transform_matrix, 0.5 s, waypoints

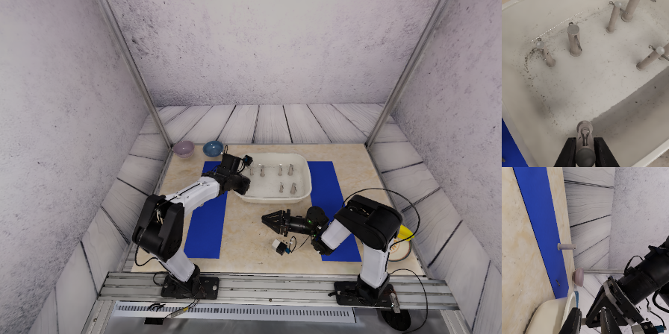R 215 38 127, 17 99 -3, 2 2 100, 14. L 388 124 127, 54 -36 -76, -54 -84 1, 13. Camera -157 50 862, 65 6 -76, 4 -100 -4
right matrix: -0.985 0.019 0.170 0.215 0.170 0.023 0.985 0.038 0.015 1.000 -0.026 0.127; gripper: 0.014
left matrix: 0.642 -0.542 0.543 0.388 -0.408 -0.841 -0.357 0.124 0.650 0.008 -0.760 0.127; gripper: 0.013

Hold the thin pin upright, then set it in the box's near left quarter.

right matrix: -0.986 0.018 0.167 0.214 0.168 0.028 0.985 0.037 0.013 0.999 -0.031 0.126
left matrix: 0.760 -0.336 0.557 0.419 -0.268 -0.942 -0.201 0.107 0.592 0.004 -0.806 0.105; gripper: 0.000
